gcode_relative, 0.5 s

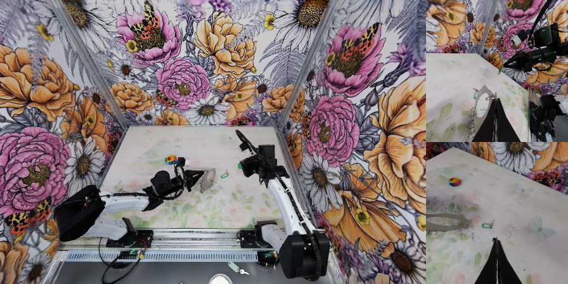R 296 -224 191, 61 41 -67, 56 -83 0, 2. L 237 -22 195, 49 -87 -7, -77 -46 44, 2. Camera -149 -83 875, 65 1 -76, 0 -100 0

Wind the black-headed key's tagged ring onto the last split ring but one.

T1 G91 G1 X0.0 Y0.0 Z0.0 A0.0 B0.0 C0.0 S0.0
T2 G91 G1 X0.0 Y-0.3 Z0.3 A-0.3 B0.1 C-0.1 S0.0
